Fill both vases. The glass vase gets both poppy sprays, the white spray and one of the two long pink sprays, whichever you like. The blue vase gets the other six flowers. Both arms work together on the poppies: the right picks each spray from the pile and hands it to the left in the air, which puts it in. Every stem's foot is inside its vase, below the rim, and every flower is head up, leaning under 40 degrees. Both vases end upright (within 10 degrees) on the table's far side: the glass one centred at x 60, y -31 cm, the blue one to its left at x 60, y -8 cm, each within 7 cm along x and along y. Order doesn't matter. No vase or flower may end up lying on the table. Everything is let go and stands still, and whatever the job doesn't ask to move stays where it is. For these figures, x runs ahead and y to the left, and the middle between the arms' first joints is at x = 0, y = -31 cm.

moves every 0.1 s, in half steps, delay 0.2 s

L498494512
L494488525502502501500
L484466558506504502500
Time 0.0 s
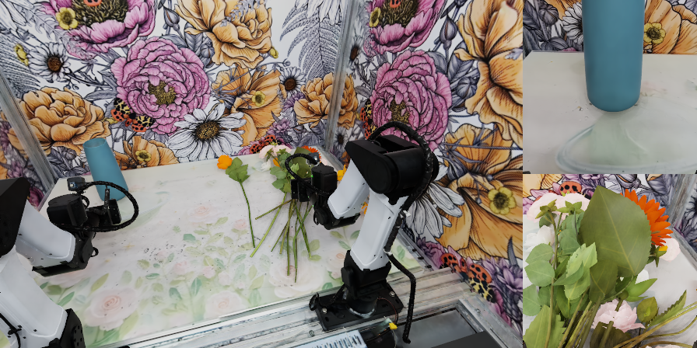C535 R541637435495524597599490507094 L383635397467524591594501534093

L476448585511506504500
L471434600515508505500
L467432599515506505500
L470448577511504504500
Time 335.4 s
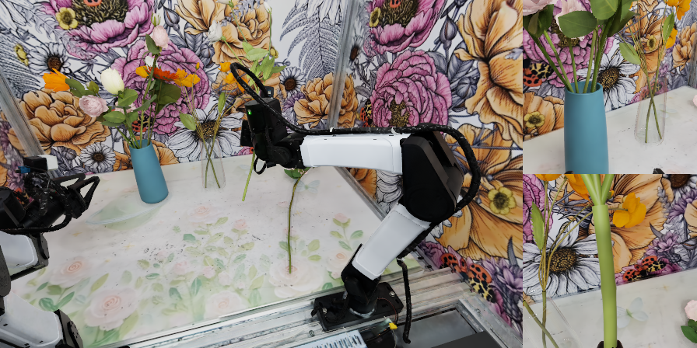C535 R497584429485513598598515513005 L397603385535491593593497465045

R435352520558466522496
R463354499550478528496
R461342498554474527496
R471358499548480527496
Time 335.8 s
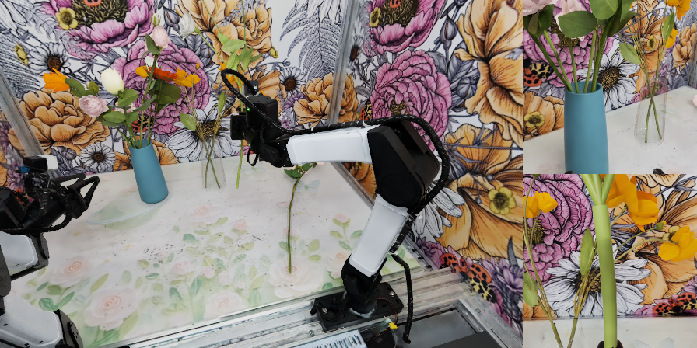C535 R486580437468502595595509531005 L397603385535491593593497465045

R454352513555472525496
R445350516558468522496
R455358509554472523496
R451352508556470521496
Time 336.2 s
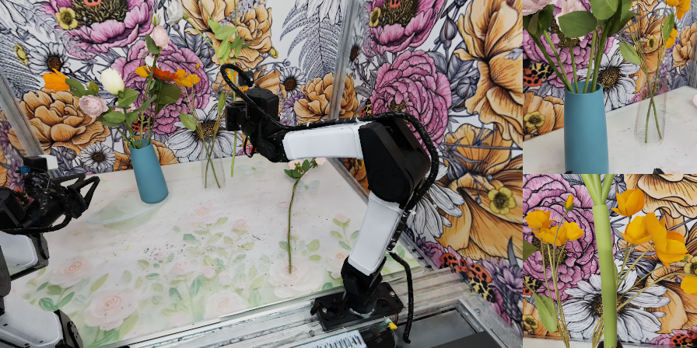C535 R479573440459492591591506542005 L397603385535491593593497465045

R448344507561468521496
R460352500556474521496
R466360500552476520496
R470366497550476520496
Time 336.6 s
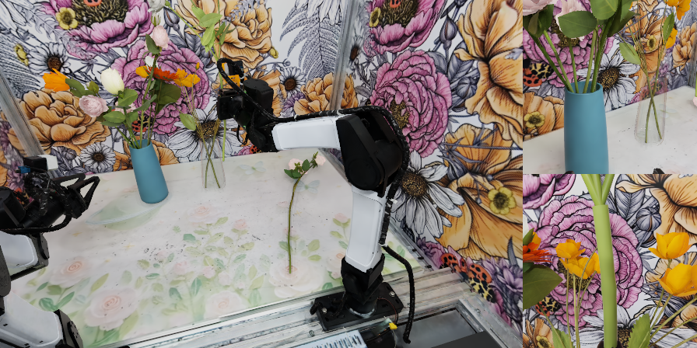C535 R470565447447481583584500554005 L397603385535491593593497465045

R477366501547482523496
R488378498543488524496
R503398484535492521496
R508404475533494523496
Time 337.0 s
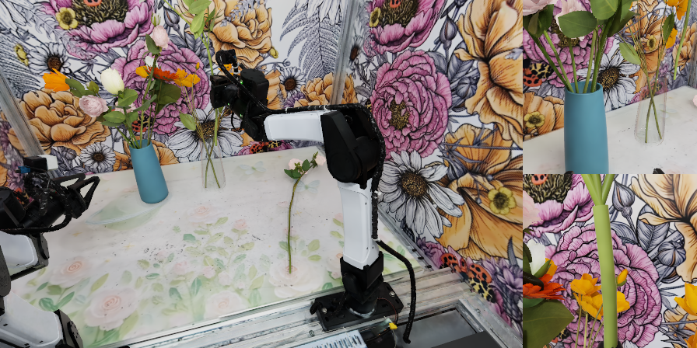C535 R463558452440472575579495561005 L397603385535491593593497465045

R513410473531496522496
R515410473531498522496
R515410473529498521496
R514412475529500521496
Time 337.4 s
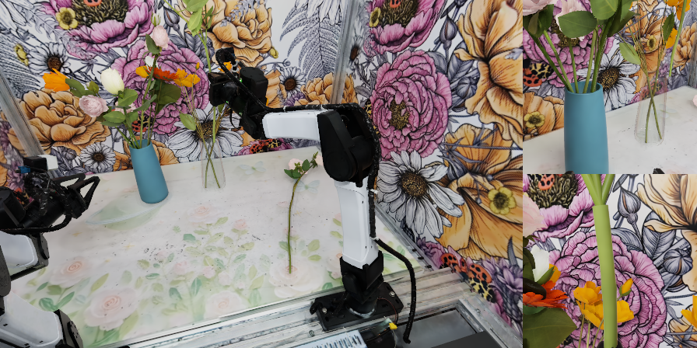C535 R462556453438471573577494563005 L397603385535491593593497465045

R516416476527500521496
R513430479523500520496
R512450483518500516496
R509464486513500512496
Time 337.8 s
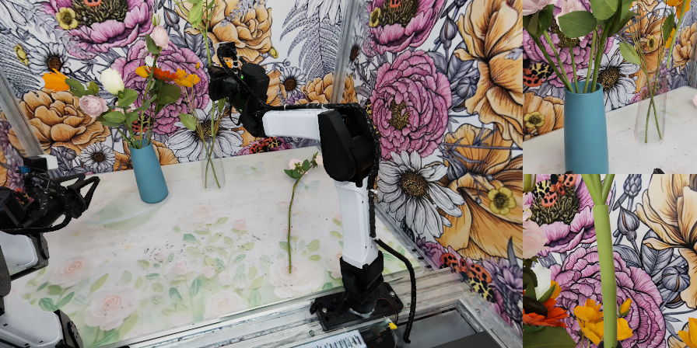C535 R463550452439464571577493563005 L397603385535491593593497465045

R505476489510500507496
R502486492505500504496
R501494496
hold
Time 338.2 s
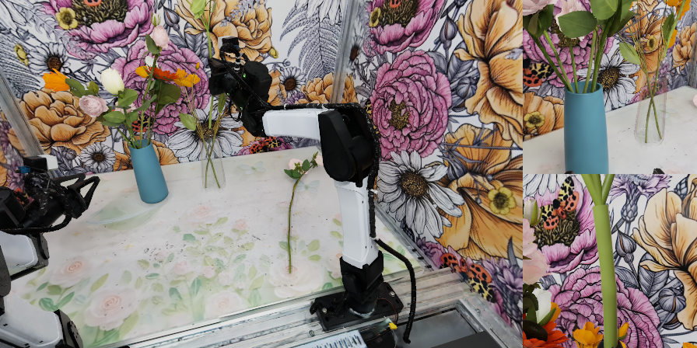C535 R464545450441457568578493563005 L397603385535491593593497465045

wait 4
R500506500500498500496
R500508500501498503496
R499522502
R497538503503500503496
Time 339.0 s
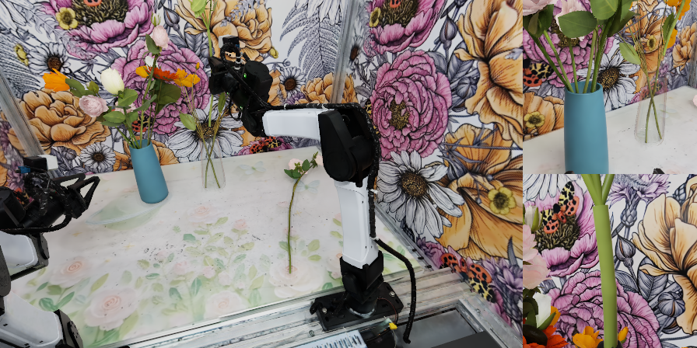C535 R464544450441455568578493563005 L397603385535491593593497465045

R493564508
R489588515
R485600516495500496496
R485598514495500496496
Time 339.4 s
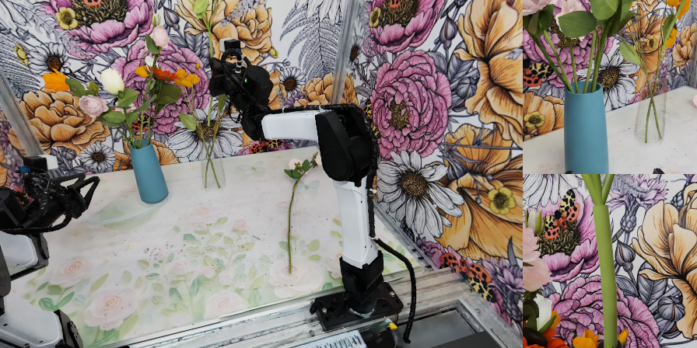C535 R464547450442452566578493562005 L397603385535491593593497465045

R482594511497500495496
R480592511498500493496
R476596511497500491496
R472602510495500490496
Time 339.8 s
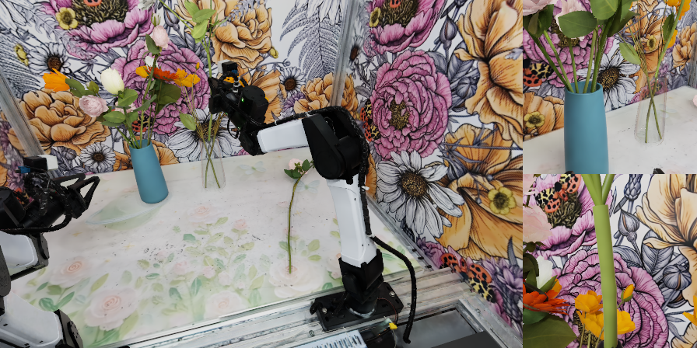C535 R462560452441455567578492563005 L397603385535491593593497465045

R477580506497500491496
R475582505495500490496
R474584504495500488496
R480572502495500490496
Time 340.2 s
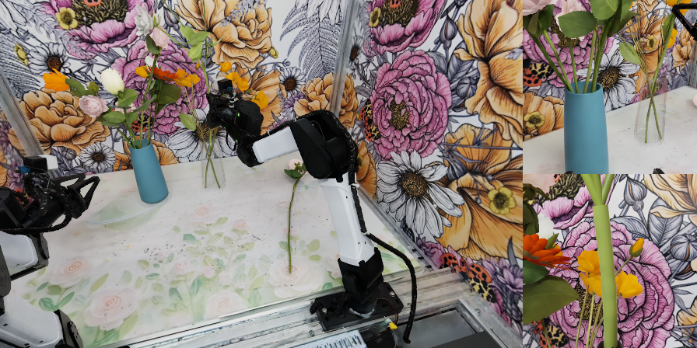C535 R459573455440459568578490562005 L397603385535491593593497465045

R477586506493500487496
R479590506493500487496
R484576505495500490496
R484578504493498489496
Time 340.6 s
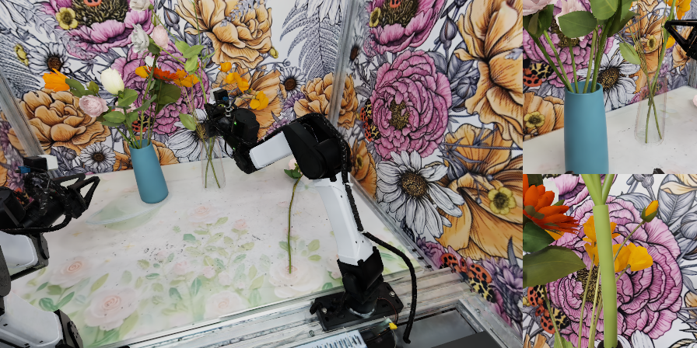C535 R456581456438463569577487562005 L397603385535491593593497465045

R489572503493500489496
R489568503493500489496
R491560501494500492496
R493560502492500491496
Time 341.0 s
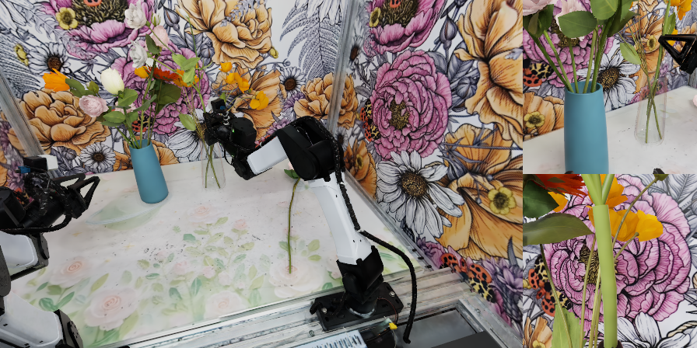C535 R454589458437466570577485563005 L397603385535491593593497465045

R494554500494500492496
R494552498494498492496
R494552500494498492496
R496552499494498492496
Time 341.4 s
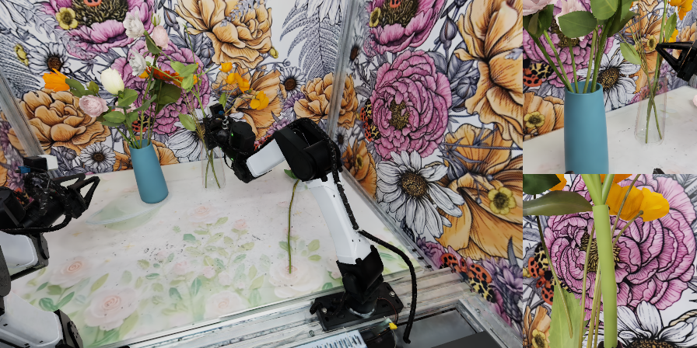C535 R453594459436469570576484562005 L397603385535491593593497465045

R496550501494500494496
R497550501494500494496
R498546499494500494496
R499540497495500496496
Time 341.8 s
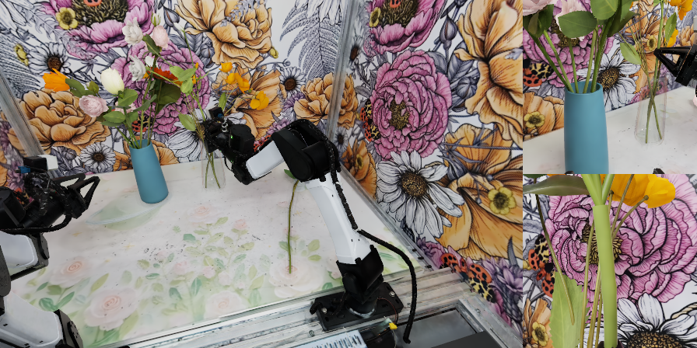C535 R452597459435471571576483563005 L397603385535491593593497465045

R501532498
R501530498
R499530496
R499530496
R499528497
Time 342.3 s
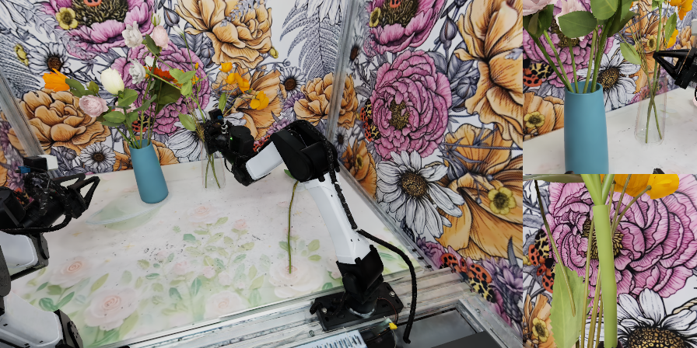C535 R452598459435472571576483563005 L397603385535491593593497465045

R499522497
R499510497
hold
R499494497
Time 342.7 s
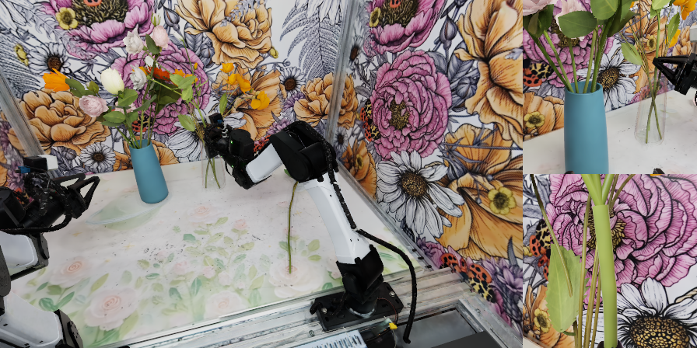C535 R452603459435474571576483563005 L397603385535491593593497465045

R499494497
R499494497
R499496497
R500494500
R500496500
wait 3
R500496500500500500540
R497496497500500500540
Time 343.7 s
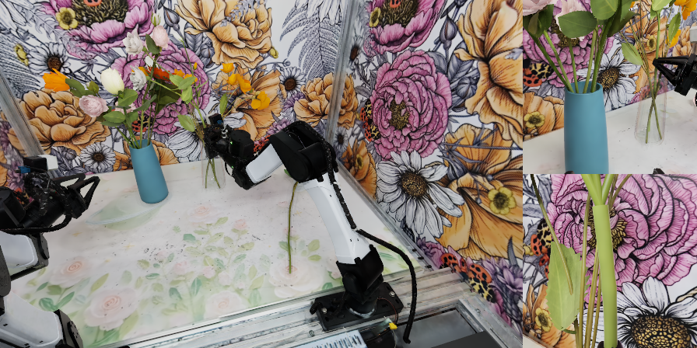C535 R452603459435474571576483563005 L397603385535491593593497465045

R495494496500500500540
R492492493500500500528
R492490493501500498521
R492490493501502498508
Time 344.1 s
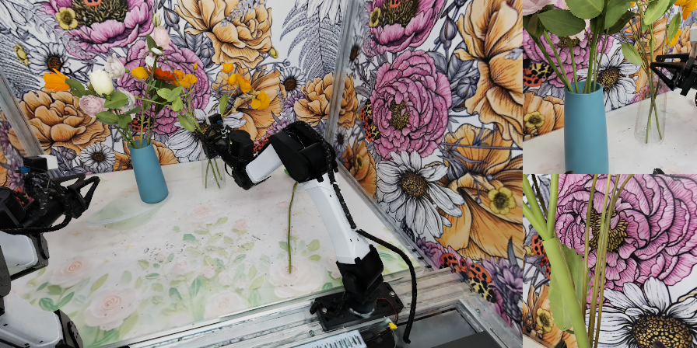C535 R452603458434474571575483564056 L397603385535491593593497465045

R497488497
R498488499
R505484497502504501500
R512482495
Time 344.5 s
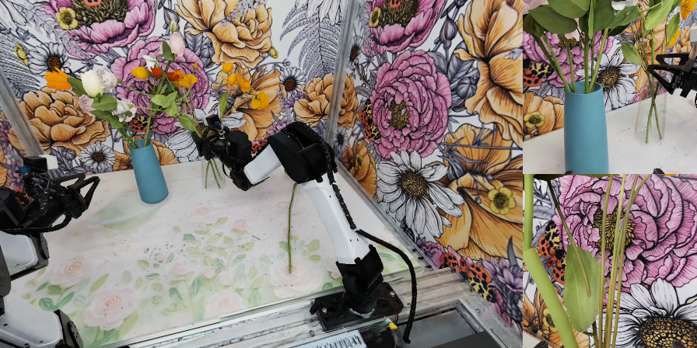C535 R450603457433474570574483565070 L397603385535491593593497465045

R523476486
R531470474
R546454460503504503500
R555438450506506506500
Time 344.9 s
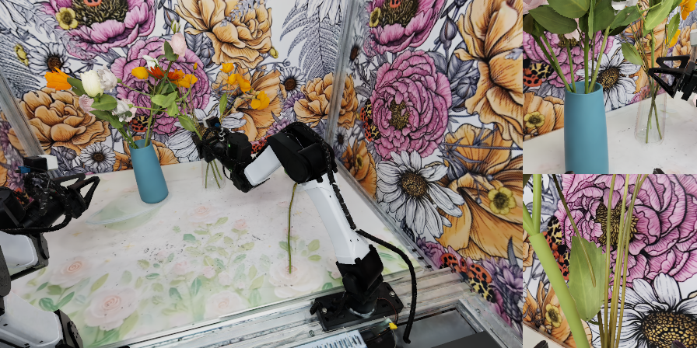C535 R450605455433476570574483565070 L397603385535491593593497465045

R565444447503508505500
R568462450495510503500
R570490455482516499462
R571514461470520495462
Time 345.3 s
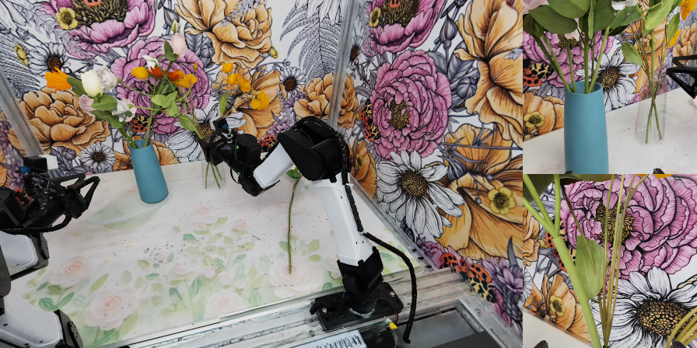C535 R458603448433478571574483565070 L397603385535491593593497465045

R570534469459524490479
R568550475454526486500
R570556478448528484500
R573562474445528483500
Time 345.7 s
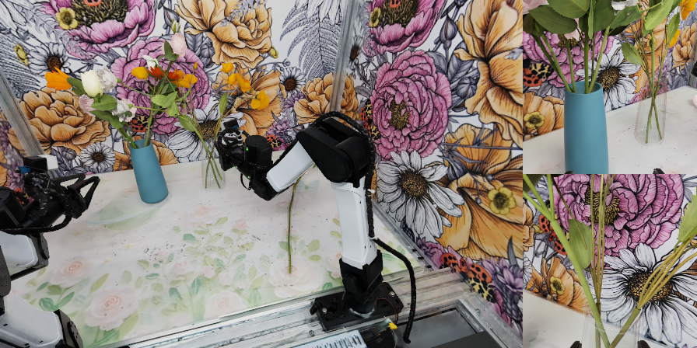C535 R468605440438490578578490561033 L397603385535491593593497465045

R574564470445528483500
R575566469445528483500
R575572467445526481500
R576576463443526480500
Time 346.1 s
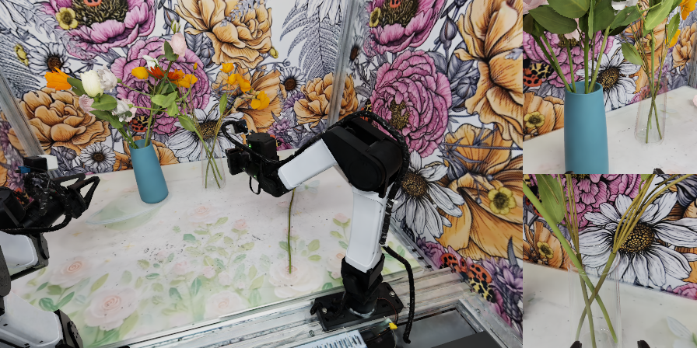C535 R477610436447512584584500554032 L397603385535491593593497465045

R579576460443526480500
R582572458443526480500
R582566458444526479500
R582556458446526479500
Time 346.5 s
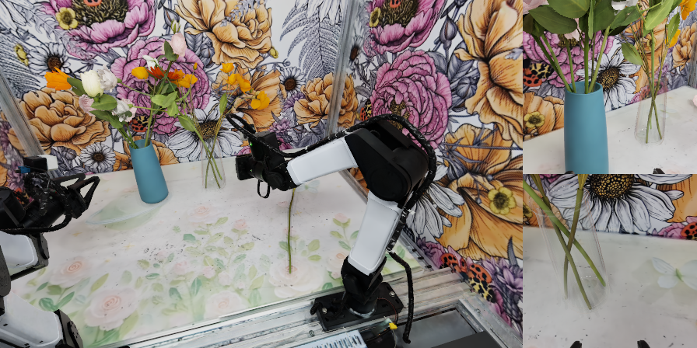C535 R486619431457537582589507544032 L397603385535491593593497465045

R581544462447528482500
R585536463449528482500
R583534463450528485500
R580534458450524485500
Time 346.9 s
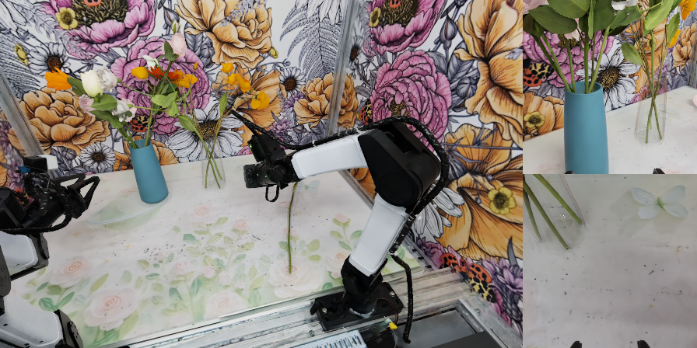C535 R495630425469561573594509532032 L397603385535491593593497465045

R577534455450524487500
R572532455448522486500
R570534455448522486500
R569540454448520486500
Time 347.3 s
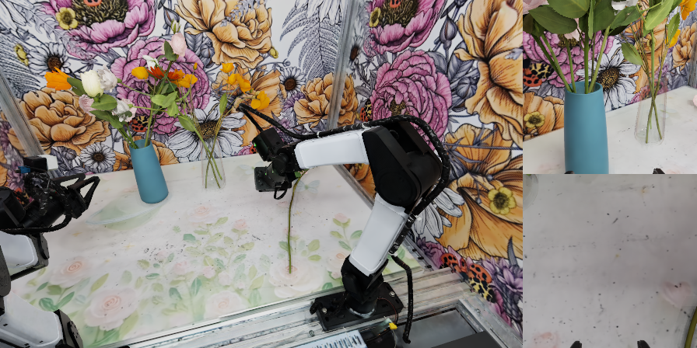C535 R506636420482578560598509518032 L397603385535491593593497465045

R554536460458514487500
R550530461460512488500
R544522467466510489500
R542518473468512490500
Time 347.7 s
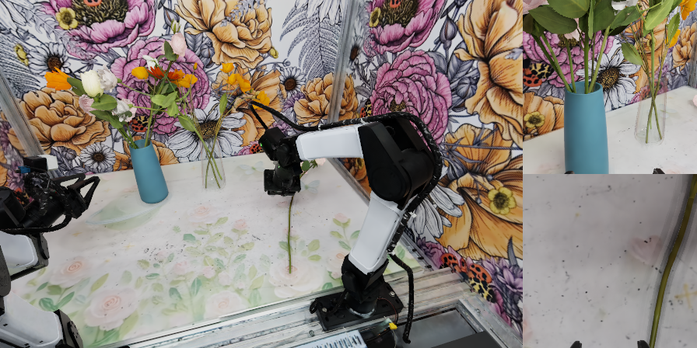C535 R514641416491589544600507507032 L397603385535491593593497465045

R535514475474510490500
R532512478478508491500
R529508480479506494500
R530506484481506494500
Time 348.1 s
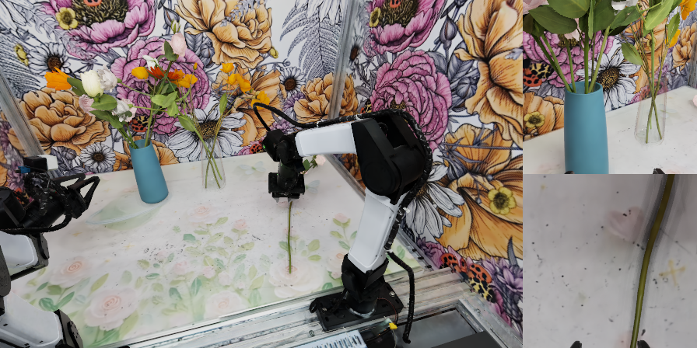C535 R518645413496594533600504501032 L397603385535491593593497465045

R529506486481506492500
R525504487483506493500
R524504491485506493500
R523502493487506494500
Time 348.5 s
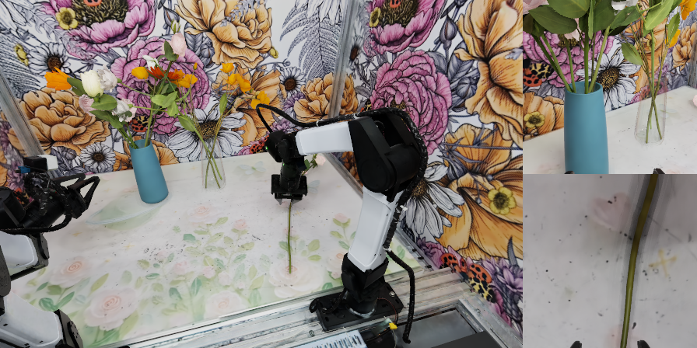C535 R521646412498596527600503497032 L397603385535491593593497465045

R521500492489504495500
R518498491491502495500
R516496490491502495500
R513496491491500495500
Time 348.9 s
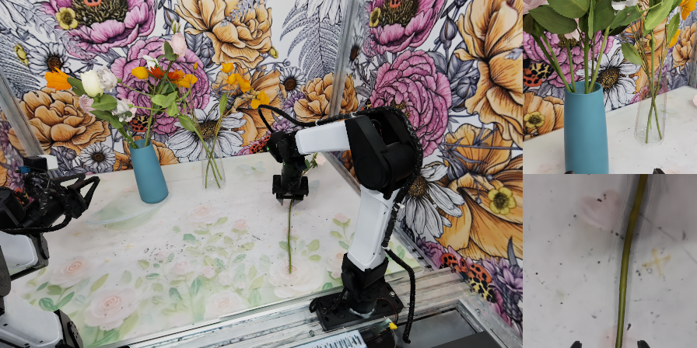C535 R522648413499597524600502495032 L397603385535491593593497465045

R513496491491500495500
R515496492493500496500
R513496491493500496500
R509498492
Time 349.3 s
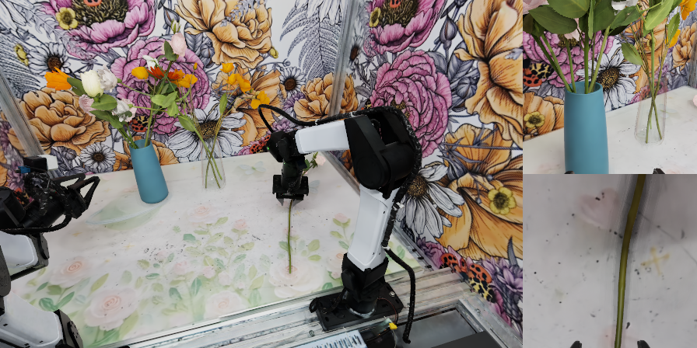C535 R523647413500597523600502494032 L397603385535491593593497465045

R504498495
hold
hold
hold
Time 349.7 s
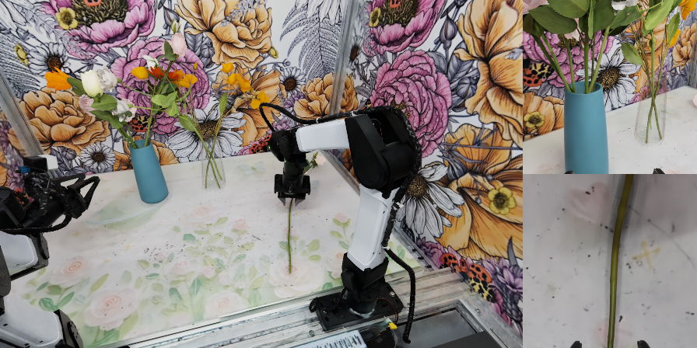C535 R524647412501598521600500494032 L397603385535491593593497465045

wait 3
R498506508503500503500
R496512513505502504500
R495528517505502504500
R497544516505502504500
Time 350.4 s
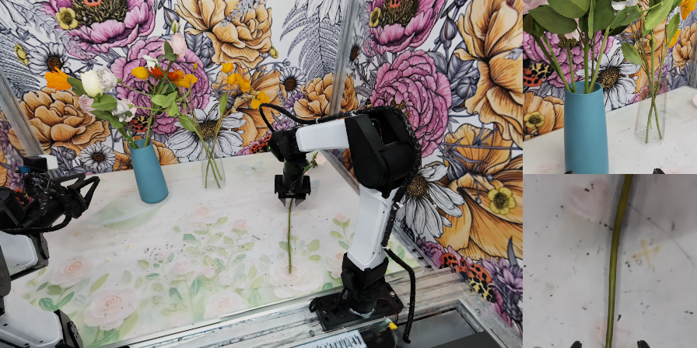C535 R524647412501598520600500495032 L397603385535491593593497465045

R501558511
R504560508
R502544507
R500536508
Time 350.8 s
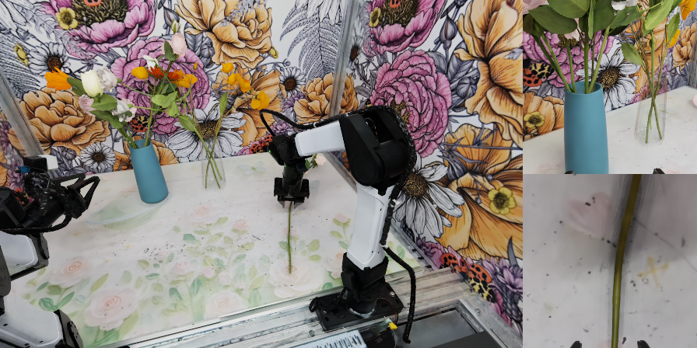C535 R524653414500598522600501494032 L397603385535491593593497465045

R498530506502500501500
R501534503
R503528497
R506526495
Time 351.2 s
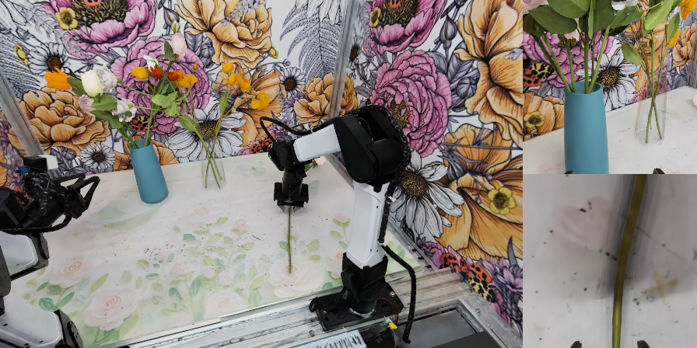C535 R524657415500597522600502493032 L397603385535491593593497465045

R506524494
R506528494499500497500
R507526492
R507524492
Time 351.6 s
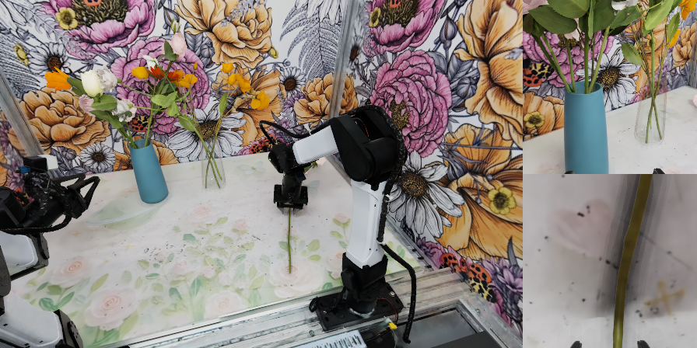C535 R524660416500597523600502493032 L397603385535491593593497465045

R507522490497500497500
R507518490
R507516490
R507512490
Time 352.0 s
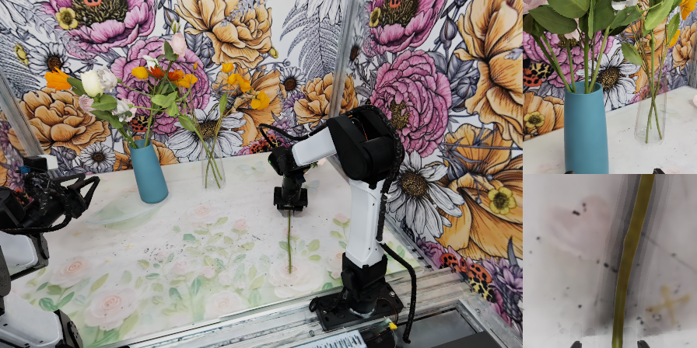C535 R524662416500598522600501493032 L397603385535491593593497465045

R507512492
R507512492
R507512492
R507510492
R504506495
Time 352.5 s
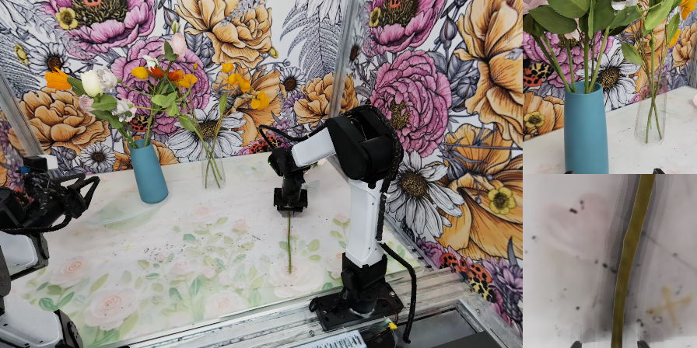C535 R524663415501598521600501494032 L397603385535491593593497465045

hold
hold
hold
hold
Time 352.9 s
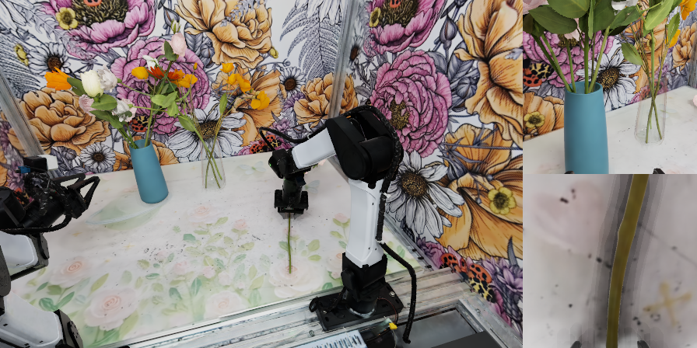C535 R525664414501598521600500494032 L397603385535491593593497465045

hold
R503500499500500500468
R503500499500500500468
R502500501500500500487
hold
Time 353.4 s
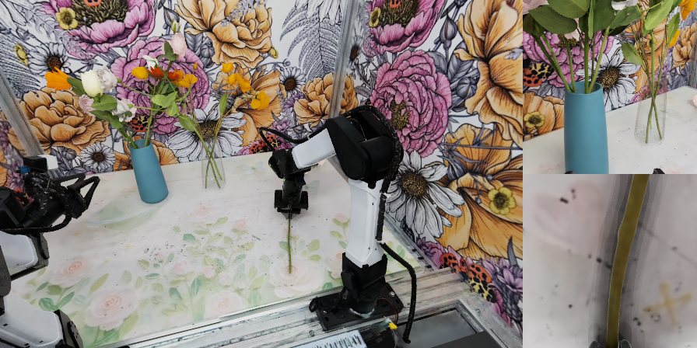C535 R525664414501598521600500494009 L397603385535491593593497465045

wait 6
R503494499
R504488495501500498496
R506470495503500497496
R506452495506502495496
R508424496513502493496
R504398501521502494496
R496372513535502496496
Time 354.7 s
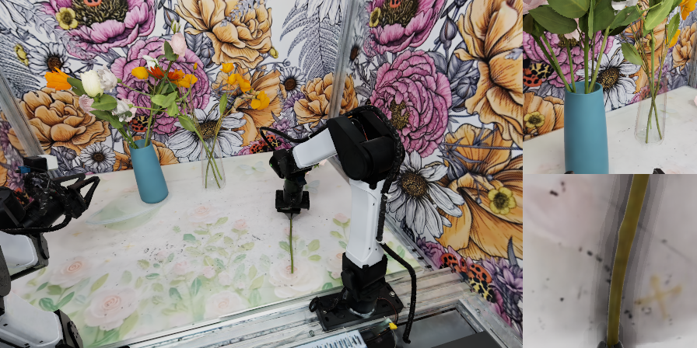C535 R526663413503598519600498494005 L397603385535491593593497465045

R485356522542500498496
R470354530549498503496
R461354538555496506496
R447360544557492511496
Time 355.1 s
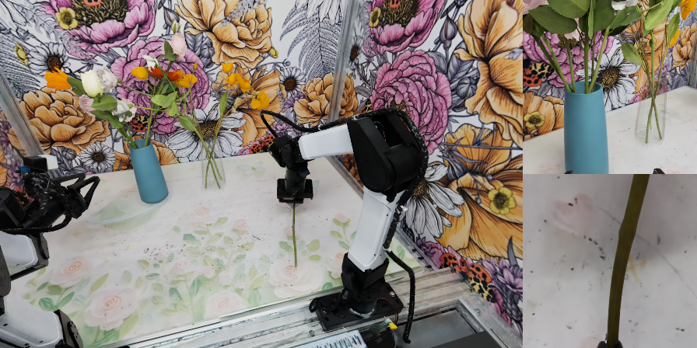C535 R526647413504595531600497494005 L397603385535491593593497465045

R437362550560490514496
R428358557564490518496
R423352560567488521496
R421346559569486521496
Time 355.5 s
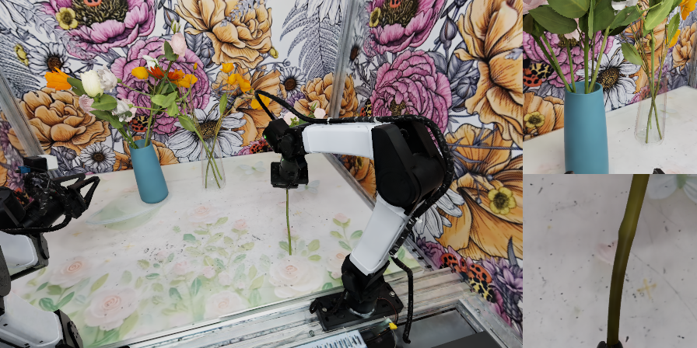C535 R520632417499586551600501500005 L397603385535491593593497465045

R442372547555492519496
R440366546557490520496
R436356545560490523496
R423338545568486525496
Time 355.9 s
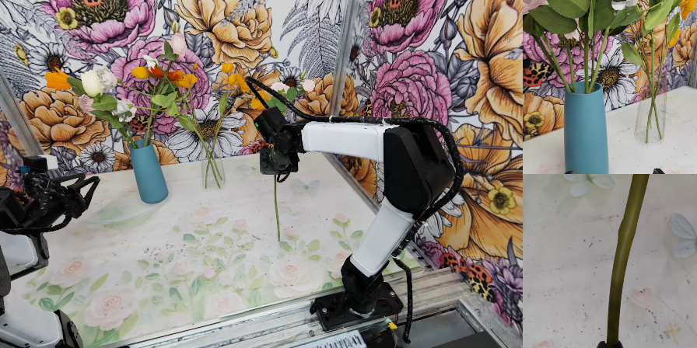C535 R510619423491572569600505508005 L397603385535491593593497465045

R438356537556488523496
R438346537559488525496
R436338537563488528496
R446356527553490525496
